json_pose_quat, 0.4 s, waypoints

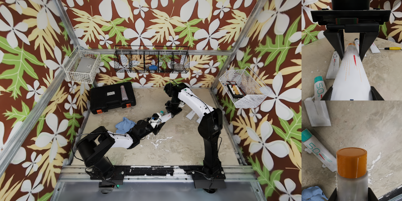R 335 -96 153, -7 8 -99, -79 -61 1, 32. L 280 -26 165, 60 -78 -17, -79 -61 0, 45. Camera -126 51 886, 63 -1 -78, 0 -100 1
{"right": {"position": [0.335, -0.096, 0.153], "rotation": [0.020, -0.895, 0.442, 0.051], "gripper": 0.032}, "left": {"position": [0.280, -0.026, 0.165], "rotation": [0.285, 0.688, -0.334, 0.578], "gripper": 0.045}}

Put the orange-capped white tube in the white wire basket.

{"right": {"rotation": [0.021, -0.895, 0.442, 0.050], "gripper": 0.030}, "left": {"position": [0.282, -0.025, 0.168], "rotation": [0.287, 0.684, -0.332, 0.584], "gripper": 0.039}}
